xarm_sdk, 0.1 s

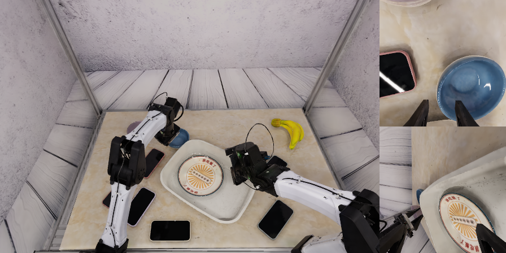R 334 -102 137, 69 30 -66, -60 -26 -76, 86. L 488 160 74, 24 4 -97, 76 -62 16, 33. Camera -146 37 885, 66 2 -75, 1 -100 -2
right.set_servo_cartesian([333.6, -101.9, 136.8, -130.9, -0.1, -66.7])
right.set_gripper_position(843)
left.set_servo_cartesian([488.2, 160.0, 73.7, 170.4, -10.5, 52.5])
left.set_gripper_position(317)

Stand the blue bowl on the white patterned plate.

right.set_servo_cartesian([330.7, -102.9, 132.2, -132.2, 0.0, -66.3])
right.set_gripper_position(846)
left.set_servo_cartesian([488.4, 160.0, 73.9, 170.3, -10.5, 52.5])
left.set_gripper_position(308)
